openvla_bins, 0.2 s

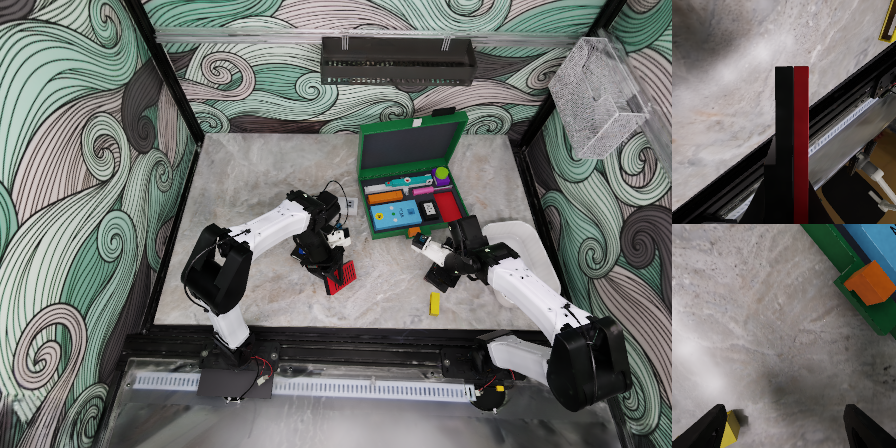R 265 112 953, -24 17 96, 55 -78 28, 82. L 0 144 901, 41 79 46, 78 -5 -62, 18. Camera 956, -1 -51 -86

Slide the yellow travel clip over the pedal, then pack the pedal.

130 143 117 116 120 105 227 128 128 128 128 128 128 0
